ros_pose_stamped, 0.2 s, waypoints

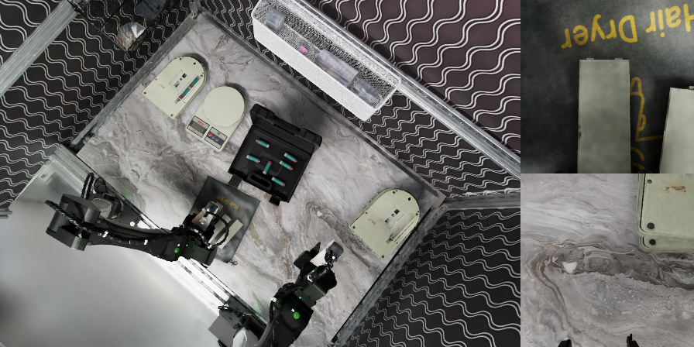R 344 -315 152, 71 0 -71, 1 -100 0, 30. L 173 21 28, 45 3 -89, 7 -100 0, 39. Camera 309 -103 1096, 10 8 -99, 64 -77 0
right_pose: {position: {x: 0.3436, y: -0.3153, z: 0.1521}, orientation: {x: 0.924, y: 0.003, z: 0.382, w: 0.000}}
right_gripper: {position: 0.0297}
left_pose: {position: {x: 0.1732, y: 0.0205, z: 0.0280}, orientation: {x: -0.972, y: -0.032, z: -0.233, w: 0.009}}
left_gripper: {position: 0.0386}

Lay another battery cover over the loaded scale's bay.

right_gripper: {position: 0.0289}
left_pose: {position: {x: 0.1720, y: 0.0210, z: 0.0269}, orientation: {x: -0.973, y: -0.032, z: -0.230, w: 0.009}}
left_gripper: {position: 0.0387}
